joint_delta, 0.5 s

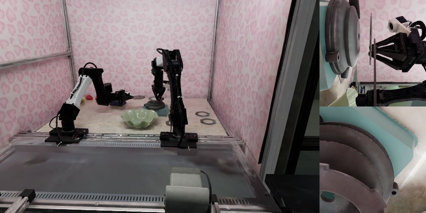R joints 22 111 94 -70 0 84, 355 -160 118, 5 3 -100, -88 -47 -6, 19. L joints -15 136 63 81 78 -99, 390 29 111, -6 -100 2, 2 2 100, 2. Camera -998 -292 536, 94 8 -33, 9 -100 0

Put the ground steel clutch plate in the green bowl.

R467535549477479179489 L500500500500500500498
